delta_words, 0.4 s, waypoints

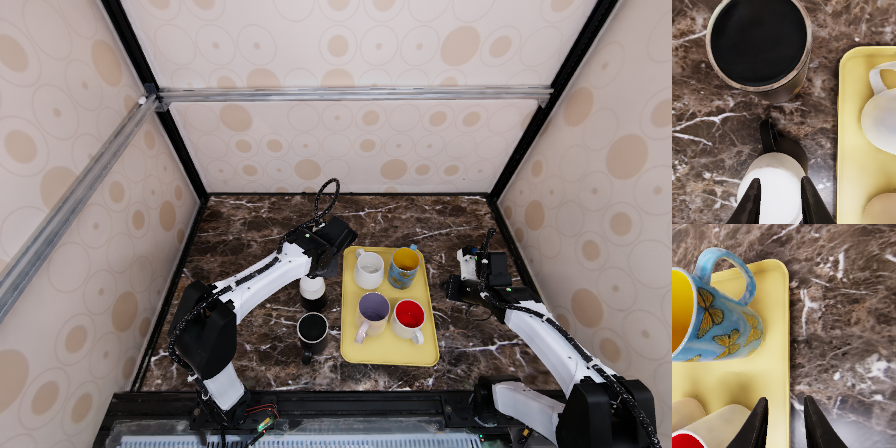R 316 774 416, -24 79 56, 95 31 -4, 27. L -48 733 456, -8 88 46, 100 9 -1, 27. Camera 880, 0 77 64, 100 -1 0

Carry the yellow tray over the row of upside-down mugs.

R left 26 up 20 near 35 tipnear 8 ccw 2 tipleft 9 close 1 L right 62 down 21 near 26 tipnear 21 tipleft 1 close 1
